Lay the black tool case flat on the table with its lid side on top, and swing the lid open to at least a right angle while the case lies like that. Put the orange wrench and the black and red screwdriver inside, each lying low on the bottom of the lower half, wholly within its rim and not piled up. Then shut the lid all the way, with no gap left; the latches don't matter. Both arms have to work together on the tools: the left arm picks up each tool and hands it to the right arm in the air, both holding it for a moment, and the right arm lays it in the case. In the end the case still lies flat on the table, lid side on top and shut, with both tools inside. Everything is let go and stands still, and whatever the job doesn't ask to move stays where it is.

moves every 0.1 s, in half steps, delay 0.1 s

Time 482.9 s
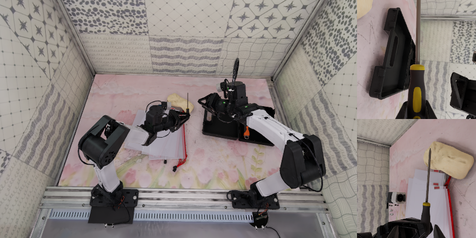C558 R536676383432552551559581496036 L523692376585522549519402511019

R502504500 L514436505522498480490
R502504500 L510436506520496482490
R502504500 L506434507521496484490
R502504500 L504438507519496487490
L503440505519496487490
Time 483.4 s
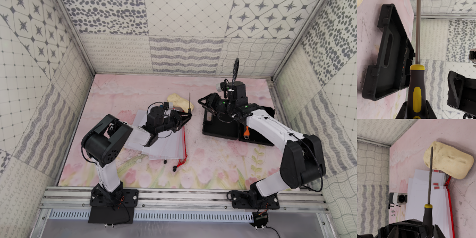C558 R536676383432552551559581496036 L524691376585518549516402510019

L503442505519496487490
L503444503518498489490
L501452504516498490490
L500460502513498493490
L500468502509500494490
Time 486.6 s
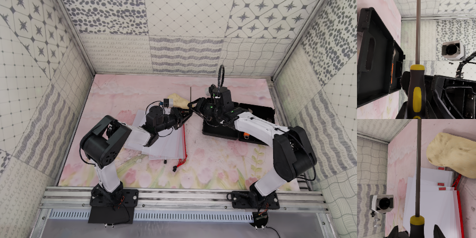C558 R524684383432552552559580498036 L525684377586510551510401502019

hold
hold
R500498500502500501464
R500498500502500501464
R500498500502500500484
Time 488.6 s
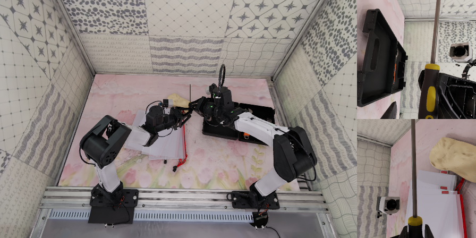C558 R524682384432549554558581500016 L524686377585512551511401504043

R562514492494500491490 L450490490
R585518493493502487490 L429492487
R598508496496504483490 L413502489
R593488499503502479490 L412528485492500508500
R582482498507500478490 L419546482486502512500
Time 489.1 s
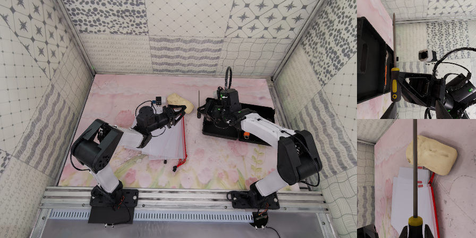C558 R539688382440561551568573492016 L513678376585502553505400495043

R584486497504500474490 L420550479485504512500
R589490500503500472490 L420550477484504510500
R590488504505502470490 L422554477482504511500
R591480508507504469490 L423554474480504511500
R591476510509504469490 L423554474480506509500
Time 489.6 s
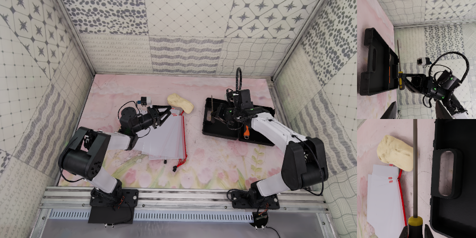C558 R555692378453574547581558489016 L497677374585501553506400493043

R592476512509504471490 L425554474480506509500
R596482511509504469490 L451558477477506508500
R598486510509504469490 L478558479475506506500
R596486511509504469490 L495556481475506506500
R596486513509504471490 L496556485475502506500
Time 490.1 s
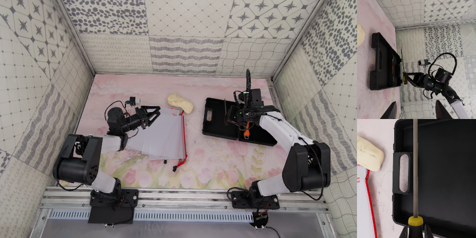C558 R573695376470584546590541486016 L488677372585502552507401491043

R596490513509504471490 L495554489477500506500
R596492513509504471490 L493554489476500504500
R596498511509504471490 L494548493478500504500
R597504508510504473490 L497538495480500503500
R596512504508504473490 L496530501484498502500
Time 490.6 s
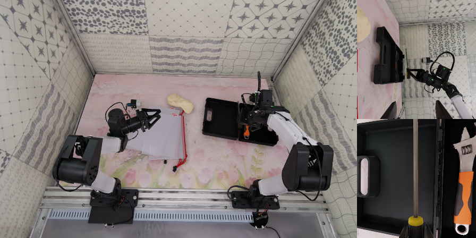C558 R589698375485588545596524484016 L488680370586506551508400496043

R597516506506504474490 L496522501488498501500
R596512513508504473490 L496514501494498501500
R595514517510502475490 L497510503
R595526515508502475490 L499506502
R594536513506504476490
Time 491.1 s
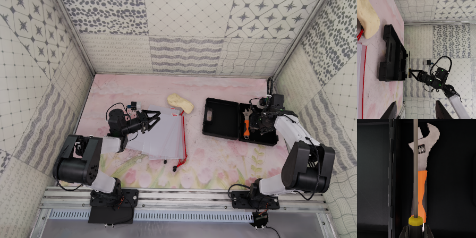C558 R606704372499590544598510482016 L488684370586509551509400502043

R586532515507504478490
R565534520508502482490
R548534525511502487490
R536534526512502491490
R531522525511504493490
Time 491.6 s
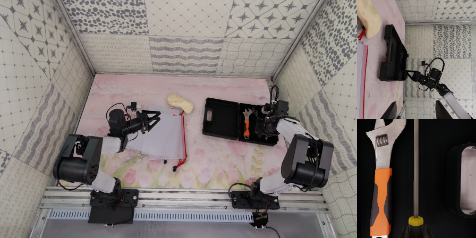C558 R615714370507591541599500483016 L488684370586509551510400502043

R528512528513504495490
R524508529514506497490
R521512524512506497490
R520514520510506498490
R520512522510506498490
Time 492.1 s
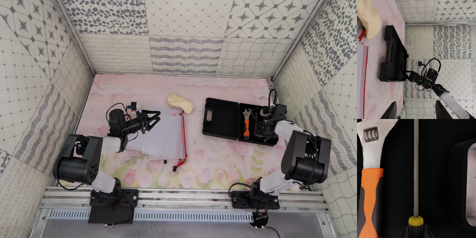C558 R616718371508590543599499484016 L487684370585509551510400502043

R520510522510506498490
R520510522510506498490
R520506520508506500490
R520500520508506500490
R518496520508506500490
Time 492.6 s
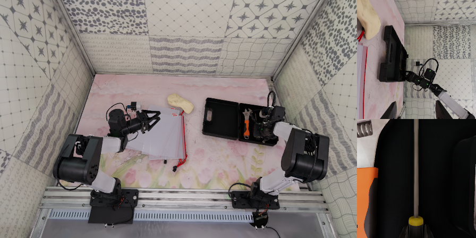C558 R616721371508590543599499484016 L487683370585509551509400501043

R517496518508506500490
R517496518508506500490
R514496515506506500490
R509496512506504499490
R507496511
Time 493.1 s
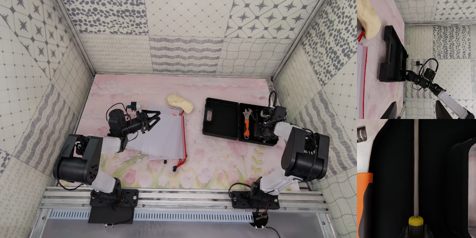C558 R618721372509589545598499483016 L487683370585509551509400501043

R504496507
R503496503
R503496503
hold
hold
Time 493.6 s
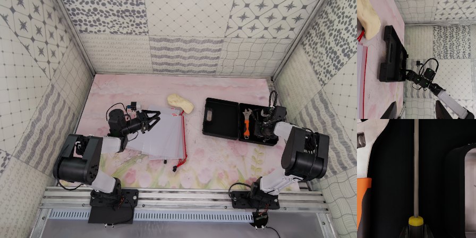C558 R618721373510588546598499482016 L487683370585509551509400501043

hold
R500498500500500500516
R500498500500500500516
R500498500500500500514
hold
hold
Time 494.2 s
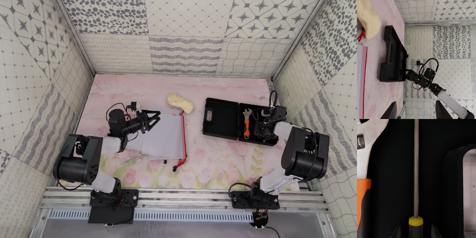C558 R618721374510588546598499482030 L487683370585509551509400501043

hold
R493456496
R485412491500500498500
R459408500499500490500
R433428505500498484500
R409470501493498481500
R441500486488502486500
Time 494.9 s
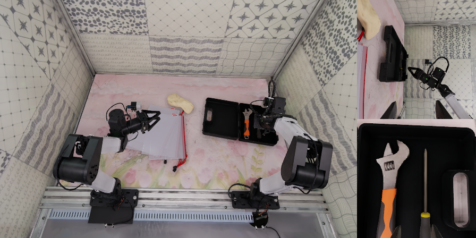C558 R609707377514586550599493485030 L487683370585509551509400501043

R455494493492508484500
R454486506497508480500
R434484515498506476500
R447494510497504482500
R456498505495508481500
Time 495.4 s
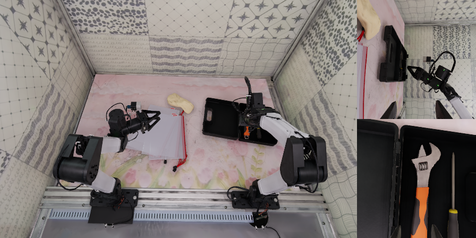C558 R594704380521584549598483488030 L487683370585509551509400501043

R456496505496510476500
R437490512497506472500
R448494505496504478500
R457494503496506478500
R457494503495508474500
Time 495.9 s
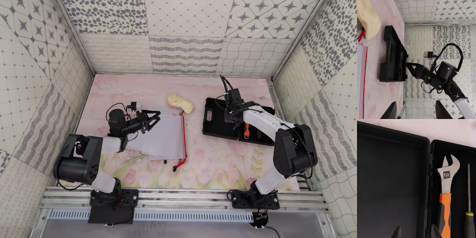C558 R582702383531582549595472487030 L487683370585509551509400501043

R443492511496506470500
R451496502496504476500
R458500498497504474500
R458502498497506472500
R442502509496504468500
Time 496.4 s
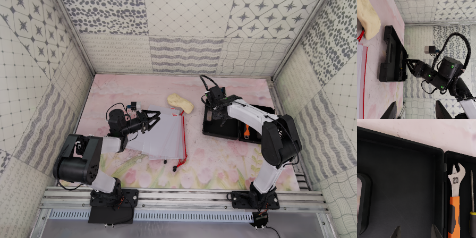C558 R570700388540577549591461486030 L487683370585509551509400501043

R455504501495502474500
R460514498497504472500
R464522497496504470500
R453528504496504468500
R460526496495500472500
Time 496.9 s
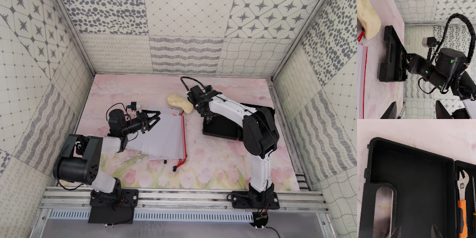C558 R555703393548572550586452486030 L487683370585509551509400501043

R471524493495500474500
R485518491498502476500
R487520497498502478500
R486522493496502478500
R487518491496500478500
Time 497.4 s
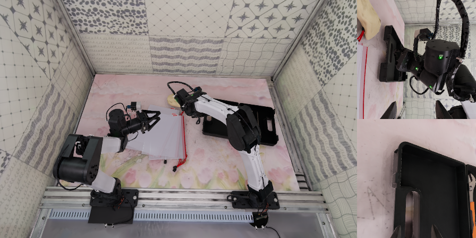C558 R548707395553568549583446486030 L487683370585509551509400501043

R491514490497500480500
R497512488497498480500
R498512490497498482500
R498512490497498482500
R494514491496498483500
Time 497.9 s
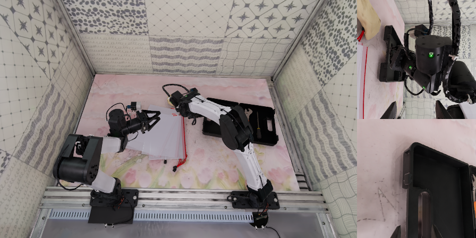C558 R545709395556566550581443485030 L487683370585509551509400501043

R498512490496498483500
R503508489496498485500
R509506485496498485500
R511504487496498485500
R509504487497498486500
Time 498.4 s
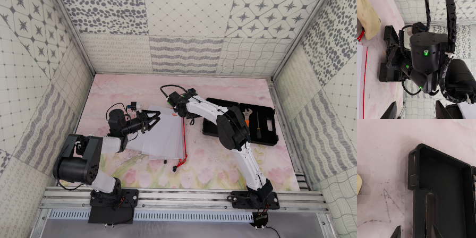C558 R543710396557566550580442485030 L487683370585509551509400501043

R509504487497498486500
R507506488497498488500
R506508490496500491500
R504508493497500495500
R505504497
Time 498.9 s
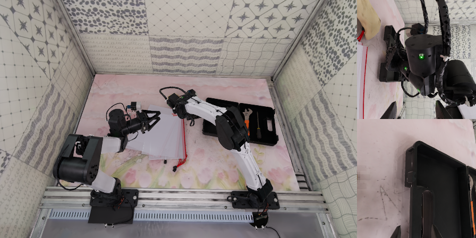C558 R544710394560563549577437487030 L487683370585509551509400501043

R502498500
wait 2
R513514509
R524532521
R535542530
R540542543
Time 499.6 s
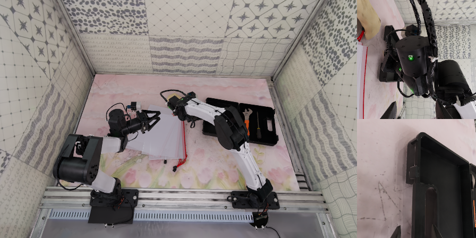C558 R547715394561563548576436488030 L487683370585509551510400501043

R528526538
R509512529
R502456516504496509500
R504408507502496514500
R521366503502498522500
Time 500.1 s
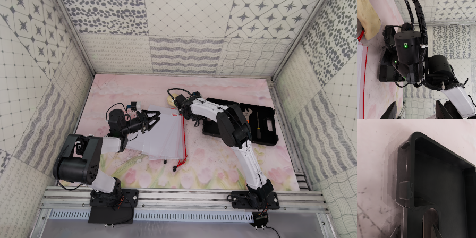C558 R552717398561563547576436487031 L487683370585509551510400501043

R532330498500502533500
R533358500501502527500
R553370497499502527500
R568384491497502530500
R591388485494500534500
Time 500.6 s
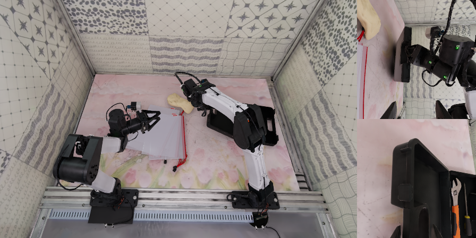C558 R557694398551572547585450485031 L487683370585509551510400501043

R614382479497502536500
R616408477498500532500
R603438476497496528500
R583464479496492526500
R546482488497488521500
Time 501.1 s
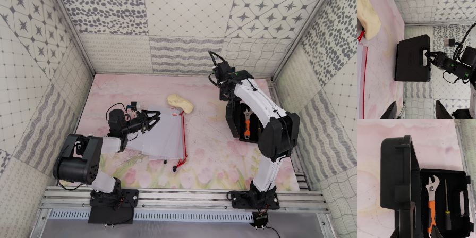C558 R581677394540581543592466479031 L487683370585509551510400501043

R546484492502488524500
R552482495507488527500
R570480492509490529500
R555478498510490524500
R551490499510488524500
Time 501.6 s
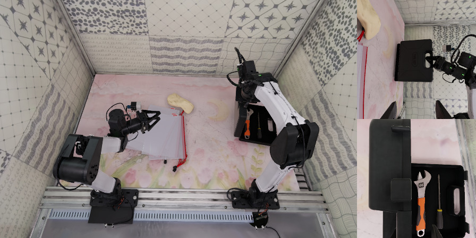C558 R596676391530585542595477478031 L487683370585509551510400501043

R548500500511486526500
R555508498512484530500
R546508501508486525500
R538516503509484527500
R534520506511482528500
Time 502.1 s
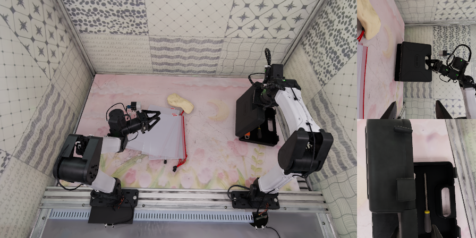C558 R611679388522588543596488475031 L487683370585509551510400501043

R540526504515482533500
R524522506514482530500
R519526510514480530500
R519528516518480530500
R527538518521480534500
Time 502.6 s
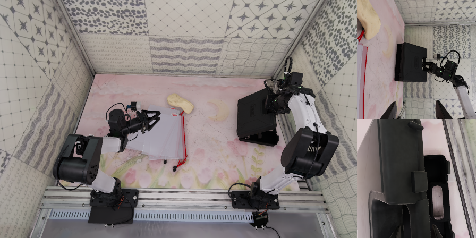C558 R622686385509589544597503474031 L487683370585509551510400501043

R519534518518482529500
R516540521520482528500
R513540526522482528500
R517550525524482531500
R507538527523482527500
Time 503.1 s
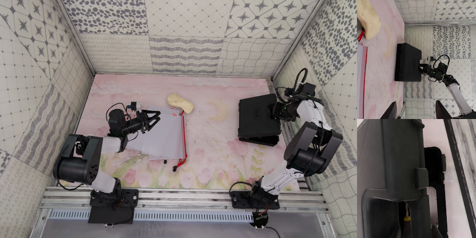C558 R632699382496589545595517473031 L487683370585509551510400501043

R503538528525482527500
R505538528527484524500
R503532528526484520500
R502528524525484518500
R503518518525486516500
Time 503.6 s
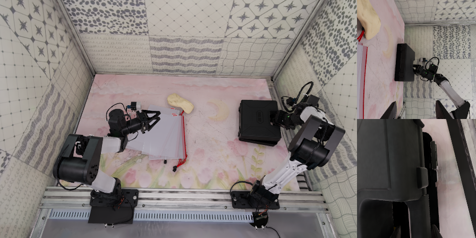C558 R636712381485588546592529474031 L487683370585509551510400501043

R508478516523486502500
R512444514519486487500
R512414524515486469500
R519390532511488456500
R517398535515488461500
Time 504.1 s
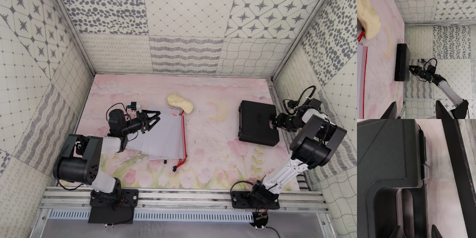C558 R639709380490588546595523476031 L487683370585509551510400501043

R511424528514490476500
R507458513512492489500
R502472510509492494500
R502470516511492495500
R501468518514492497500
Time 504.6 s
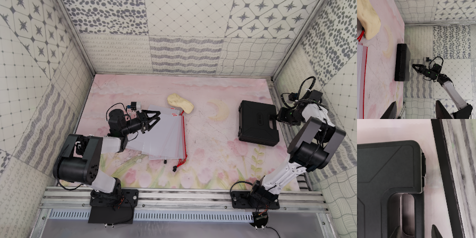C558 R640704382498589546597513479031 L487683370585509551510400501043

R501468518514494497500
R500472516512494499500
R500476515512496499500
R499484513508498500500
R500492506
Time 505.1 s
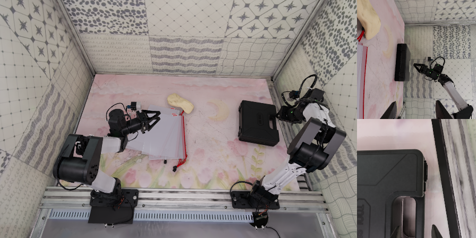C558 R640700384498587550598513482031 L487683370585509551510400501043

hold
hold
hold
hold
hold
